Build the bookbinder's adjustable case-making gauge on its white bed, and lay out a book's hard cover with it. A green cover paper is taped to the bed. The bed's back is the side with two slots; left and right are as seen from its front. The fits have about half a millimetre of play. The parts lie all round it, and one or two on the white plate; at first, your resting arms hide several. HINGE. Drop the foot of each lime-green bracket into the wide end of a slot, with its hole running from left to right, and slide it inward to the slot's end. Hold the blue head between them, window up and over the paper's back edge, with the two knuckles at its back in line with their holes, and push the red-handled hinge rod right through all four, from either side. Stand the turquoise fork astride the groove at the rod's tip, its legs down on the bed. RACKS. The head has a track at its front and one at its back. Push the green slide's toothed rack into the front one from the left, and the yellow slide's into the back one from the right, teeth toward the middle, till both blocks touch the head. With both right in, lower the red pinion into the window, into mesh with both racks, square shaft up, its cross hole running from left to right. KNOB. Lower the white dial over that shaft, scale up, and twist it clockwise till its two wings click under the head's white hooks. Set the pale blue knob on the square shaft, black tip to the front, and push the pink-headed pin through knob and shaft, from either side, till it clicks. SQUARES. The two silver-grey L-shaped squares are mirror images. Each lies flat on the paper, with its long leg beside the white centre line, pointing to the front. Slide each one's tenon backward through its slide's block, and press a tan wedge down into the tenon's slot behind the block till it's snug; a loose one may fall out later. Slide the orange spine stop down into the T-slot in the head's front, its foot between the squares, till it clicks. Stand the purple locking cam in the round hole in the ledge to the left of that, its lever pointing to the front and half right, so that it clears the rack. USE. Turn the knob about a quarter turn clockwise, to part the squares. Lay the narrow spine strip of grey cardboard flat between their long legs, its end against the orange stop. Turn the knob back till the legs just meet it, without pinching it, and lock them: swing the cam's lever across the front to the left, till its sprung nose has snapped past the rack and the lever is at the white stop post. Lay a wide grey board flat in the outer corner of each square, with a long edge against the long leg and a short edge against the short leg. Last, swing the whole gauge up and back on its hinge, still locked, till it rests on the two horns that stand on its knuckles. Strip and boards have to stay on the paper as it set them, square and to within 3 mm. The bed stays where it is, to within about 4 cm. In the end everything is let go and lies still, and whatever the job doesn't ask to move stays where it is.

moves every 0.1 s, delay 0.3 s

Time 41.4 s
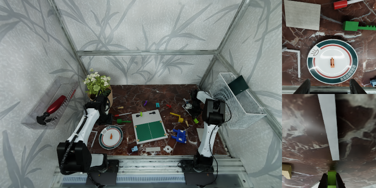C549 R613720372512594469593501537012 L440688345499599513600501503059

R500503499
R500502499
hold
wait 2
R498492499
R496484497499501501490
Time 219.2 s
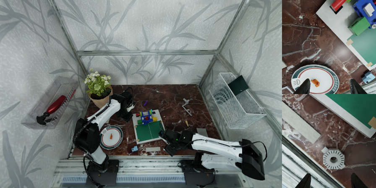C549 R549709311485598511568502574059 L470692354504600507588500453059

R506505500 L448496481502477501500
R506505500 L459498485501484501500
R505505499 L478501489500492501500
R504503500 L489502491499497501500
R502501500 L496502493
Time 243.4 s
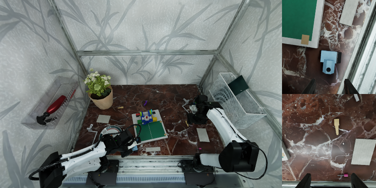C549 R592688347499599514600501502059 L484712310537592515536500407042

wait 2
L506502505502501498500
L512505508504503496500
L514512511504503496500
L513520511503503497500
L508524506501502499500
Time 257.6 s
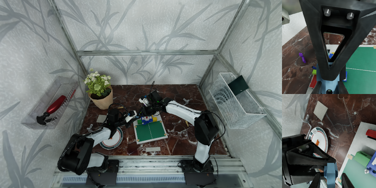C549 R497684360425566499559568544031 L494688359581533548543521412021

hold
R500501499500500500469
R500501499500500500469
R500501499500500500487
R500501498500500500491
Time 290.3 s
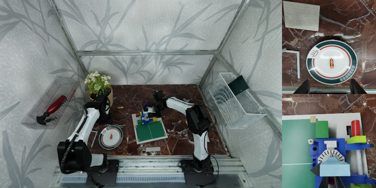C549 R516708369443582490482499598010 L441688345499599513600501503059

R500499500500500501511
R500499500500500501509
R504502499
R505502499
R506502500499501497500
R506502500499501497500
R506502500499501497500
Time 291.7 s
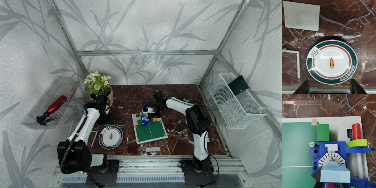C549 R515707369442580489481500598021 L441688345499599513600501503059

R499498503
R499498503
hold
hold
hold
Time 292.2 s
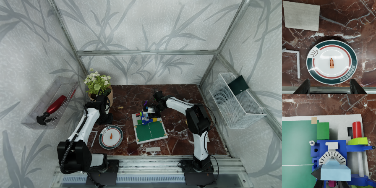C549 R515707369442581489481499598021 L441688345499599513600501503059

hold
R502498498 L493505512512507499500
R505495497499499499500 L485509525523514499500
R508489496498499499500 L469516526537520500500
R510484496 L460517527546524502500
R513475499498501499500 L451521517547523503489
R515469499499502499500 L447521512546523506488
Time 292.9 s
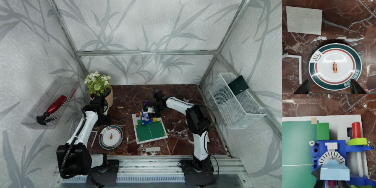C549 R515707369443581489481500598021 L437692346500597522600500499059

R525459501499511498500 L445517508534517504493
R534455500499520496500 L445513505523512503500
R549462495497532493500 L454503509514509502500
R559476488494540491500 L462499508508506502500
R563493480490544489539 L471491511507505503500
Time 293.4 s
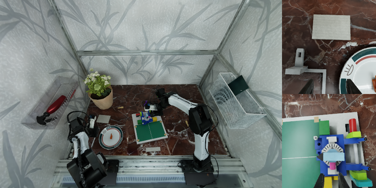C549 R520699370444582489487504599021 L413707342504582557600499494049

R562500480488546488539 L477491510506504503500
R558502482489546488522 L487494508505503501500
R557502481490546488500 L494496507505503500500
R556502479490546488500 L498496507505503500500
R556502478490545488500 L499495507505502500500
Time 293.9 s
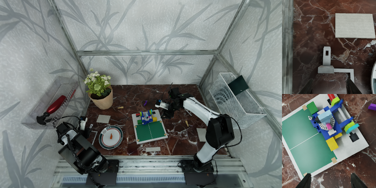C549 R542690364454588508534510593059 L399709342505579561600500493049

R557502478490545488500 L499495507504502500500
R558503476490545488500 L499496507504502500500
R559503474490544488500 L500496506503502500500
R560502473490543487500 L499497505503501500500
R559502474491538488500 L499497503
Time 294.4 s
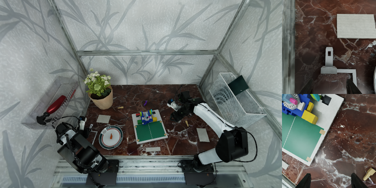C549 R563689358473595518579511560059 L398709342505579562600500492049

R557502475492534490500
R548503479494526492500
R538502483496519495500
R522502488498510496500
R512503491498505497500
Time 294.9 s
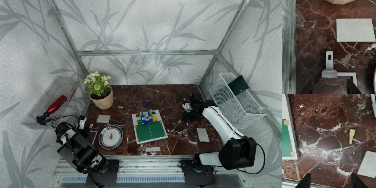C549 R584687350493598517599504514059 L398708344506577564600500491049

R505504493
R504504494
R503504494
R503504495
R502503496
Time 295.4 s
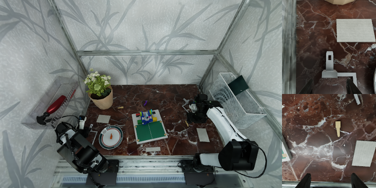C549 R591687348498599515600502502059 L398708344506577564600500491049

R502501498
hold
hold
hold
hold
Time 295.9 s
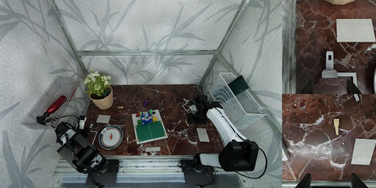C549 R592688347499599514600500502059 L398708344506577564600500491049

hold
L498505504500500501500
L496508508501500502500
L497513509
L499515509
L505516505499500500500
L508517501498500498500
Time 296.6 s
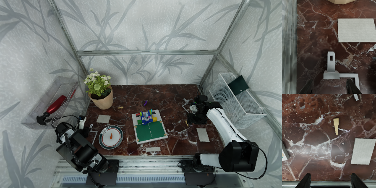C549 R592688347500599514600500502059 L397709344505576564600501491049

L507513499
L505510498
L505507498
L505506498
L506506498
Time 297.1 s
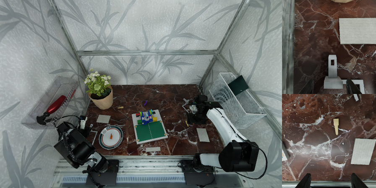C549 R592688347500599514600500502059 L397712346506576565600501490049

L506507498
L505506498
L502503498
hold
hold
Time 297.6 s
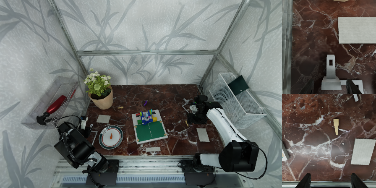C549 R592688347500599514600500502059 L398714346507576564600500490049

hold
L500500500500500500460
L500500500500500500460
L500500500500500500470
L500500500500500500473
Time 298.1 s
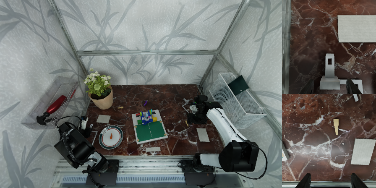C549 R592688347500599514600500502059 L398714346506577564600500491030

L500500500500500500473
L500500500500500500473
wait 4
L503494497497498497490
L505489493495496495490
L522479490494490495490
L538469489495485496490
L553472490498481499490
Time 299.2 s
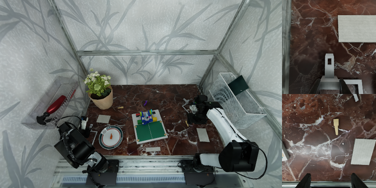C549 R592688347500599514600500502059 L399714346506577563600499491027

L560487486498477498490
L560500484498473496490
L556501485500470497490
L556494491504470497490
L557490496508471496490
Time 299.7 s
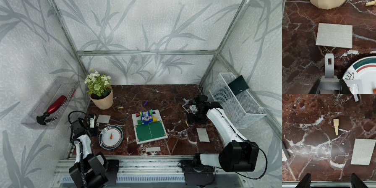C549 R592688347500599514600500502059 L422705343498578563600500502028

L560491496507473496490
L561492496506475495490
L563489498506477497490
L566484502508479497490
L569484502508482498490
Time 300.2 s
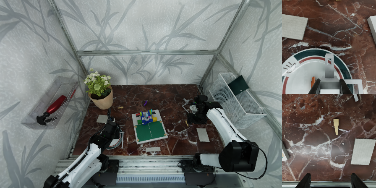C549 R592688347500599514600500502059 L458707338497580560600499507028

L571485502507486498490
L565489506506489499490
L559493510505493500490
L536498518505495501490
L517501524505497502490
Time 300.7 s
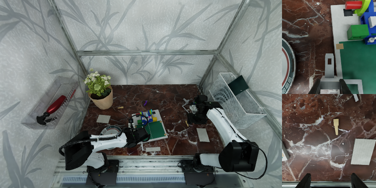C549 R592688347500599514600500502059 L492707335492580559599498516028

L498502523505497504490
L491500522504497504490
L493496517504498504490
L495495512504499504490
L496495508504500504490
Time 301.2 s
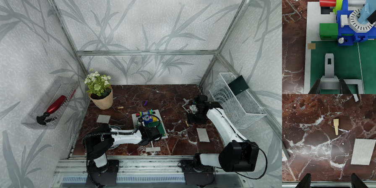C549 R592688347500599514600500502059 L501710339490580559598498520028

L497495507504500504490
L496495507504500504490
L496495507504500504490
L496495507504500503490
L497496505503499502490
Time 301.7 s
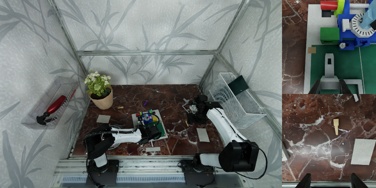C549 R592688347500599514600500502059 L501710341490580559598498520028

L499496504
L500498502
hold
hold
hold
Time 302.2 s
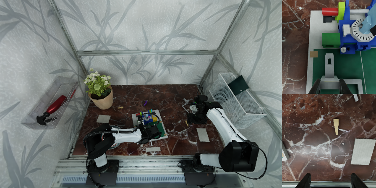C549 R592688347500599514600500502059 L500709343487577562598500520028

hold
L500501497
L501502494
L502503491
L504504489499501499490
L503504494
L501503500
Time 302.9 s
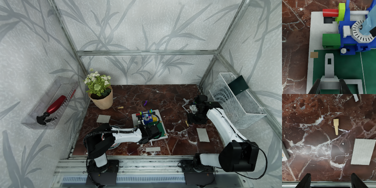C549 R592688347500599514600500502059 L500709343487577562598500521028

L499503504
L499503505
L499504505
L500504504
L501504501
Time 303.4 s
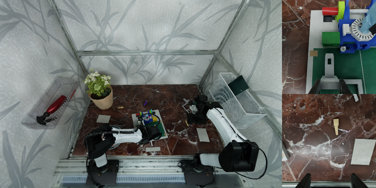C549 R592688347500599514600500502059 L500709342487577562598500521028

L501504499
L501505498
L502505497
L501505497
L501505497
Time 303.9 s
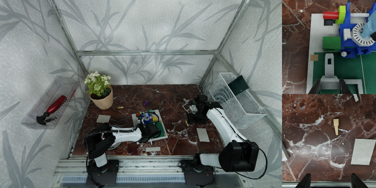C549 R592688347500599514600500502060 L499709344487577563598500521028

L500505497
L501504497
L501502498
L501501498
hold
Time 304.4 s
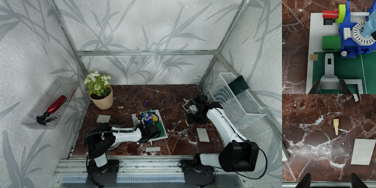C549 R592688347500599514600500502060 L499710344487577563598500520028

hold
hold
hold
L501499502
L501498505
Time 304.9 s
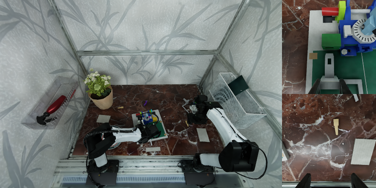C549 R592688347500599514600500502060 L499710344488578562598499520028

L501498507
L500498510
L500498510
L501498510
L502498509
L502498509
L502498508
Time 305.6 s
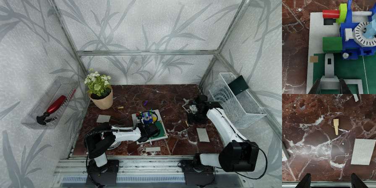C549 R592688347500599514600500502060 L499710346488578561598500520028

L502499508500499500490
L501499507
L501499506
L501499505
L501499505
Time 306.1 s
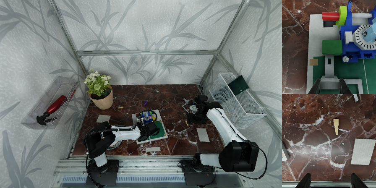C549 R592688347500599514600500502060 L498710347488578561598500519028

L501499505
L501499505
L501499504
hold
hold
hold
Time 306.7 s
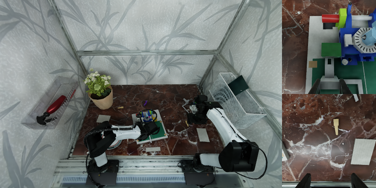C549 R592688347500599514600500502060 L499710348488578561598500520028

hold
L500499502501501500490
L501499504
L500498507
L500498509502501500490
L500498512
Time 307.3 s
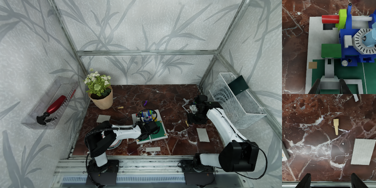C549 R592688347500599514600500502060 L499710349487578561598500520028

L500498513
L500498514
L501498514
L501498514
L501498514
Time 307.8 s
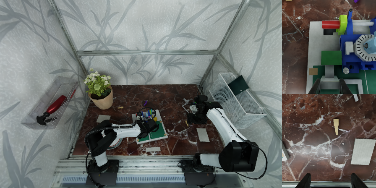C549 R592688347500599514600500502060 L498710352486578562598502520028

L500497512
L500497510502500498490
L501497507
L502497504
L502497504502499498490
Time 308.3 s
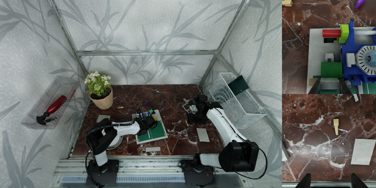C549 R592688347500599514600500502060 L496710357486578562598502520028

L502497504502499498490
L502497504502499498490
L502497504502499498490
L502497504
L502497504
L502497504
L502497504
L502497504
L502497504
L502497504
L501498502501500499514
L501499501500500500506
L501499501500500500505
L498503494498501502500
L497507490497502504500
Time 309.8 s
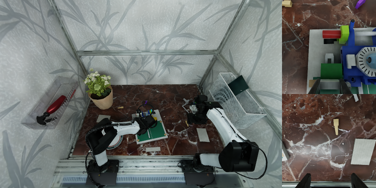C549 R592688347500599514600500502060 L497709359488577563598498521037

L497507489496502504500
L497507489496502504500
L497507489496502504500
L496507489496502504500
L495507490496502504500
L495507491496502504500
L495507492496501503500
L495506493497501503500
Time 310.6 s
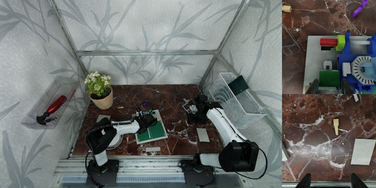C549 R592688347500599514600500502060 L497708360488576564598497521034

L497505495
L499503497
hold
hold
hold
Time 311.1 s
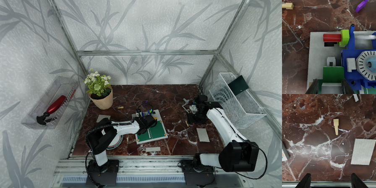C549 R592688347500599514600500502060 L496709358486577563598501521034

R503500519504494501500 L499498497
R506501537508488502500 L497495494499499501500
R513503560511483502500 L497490490498500502500
R517501577515479503500 L496485488497500502500
R519499585517476503488 L491475484493503502500
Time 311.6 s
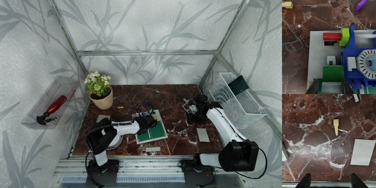C549 R592689348499599514600500503060 L496710358486577562598501520034

R519499585518475504488 L487466481490506501500
R519500582518474504493 L467463478484510499500
R519501579517474504500 L450465476478514498500
R519502579517476504500 L433471478475515497500
R519503580516478504500 L427479475472518498500
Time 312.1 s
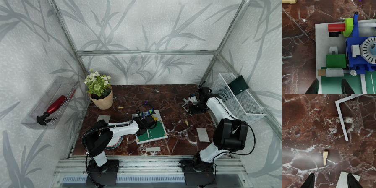C549 R602693377491596525596502527048 L492704351487583554599507514034

R515510573514483503500 L428484475472519497526
R512517566512487503500 L431485476473519496526
R503520542508491502500 L436482482478515496515
R497519525505495502500 L443477489484513495500
R495509512503497502500 L457477498493507496500
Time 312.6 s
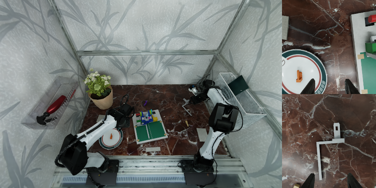C549 R610699405482592535589500546048 L460696346494596525600505506059

R495502508503498502500 L465481503498502497500
R496502505502498502500 L483488504
R496503504501498502500 L494491504501503498500
R496503504501498502500 L501492505502503498500
R496503504501498502500 L502492505503502498500
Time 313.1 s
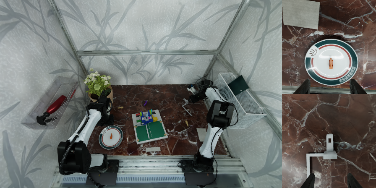C549 R611703410481591537587499549048 L441690344497599512600503505059

R496503504501498502500 L501492507503501498500
R496503504501498502500 L501491507503500498500
R497503504 L500493506503500499500
R498501503 L500496503
R498499503
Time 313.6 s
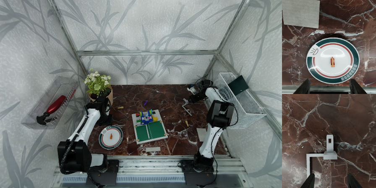C549 R611704410480591537587499549048 L441690344498599511600502502059

R499497503
R500497502
R500497501
R500498501
R500498501
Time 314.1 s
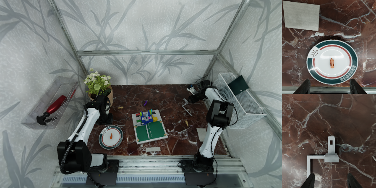C549 R610705411478590537586500550048 L441688345499599513600501502059

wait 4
R499504504501500500500
R498508508502500500500
R496515510
R495522510
R494525507
R495524504
R496521500497502501500
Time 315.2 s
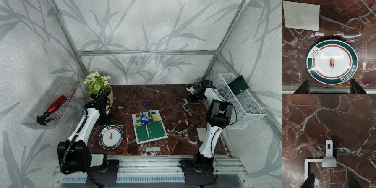C549 R609706414479589539586498551048 L441688345499599513600501502059

R497520497496502501500
R498518495496502501500
R498514495497502501500
R499510495497502501500
R499510494497502501500
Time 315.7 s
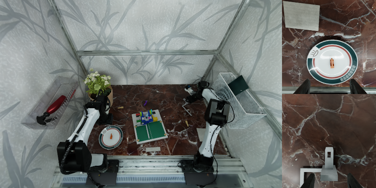C549 R608711416478589540586498552048 L441688345499599513600501502059

R498510493496502501500
R498510493496502501500
R499509494497501501500
R499508495
R500505497
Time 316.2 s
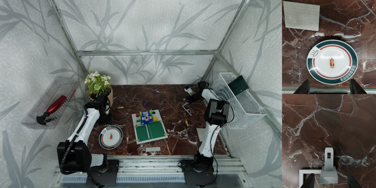C549 R608712416478589540586498551048 L441688345499599513600501502059

R500502499
hold
hold
R501499500500500499460
R501499500500500499460
